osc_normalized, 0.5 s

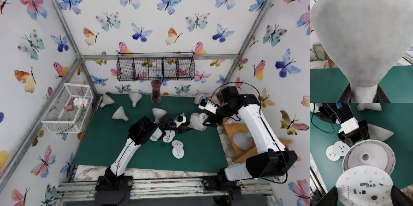R 280 -220 265, 22 43 -88, 87 -48 -1, 77. L 315 -162 127, -6 -99 9, -100 5 -8, 33. Camera -149 81 885, 66 0 -75, 0 -100 1

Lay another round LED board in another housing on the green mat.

[0.003, -0.008, -0.004, -0.001, 0.007, 0.001, -0.53, 0.001, -0.007, 0.002, 0.003, -0.004, -0.005, 1.00]
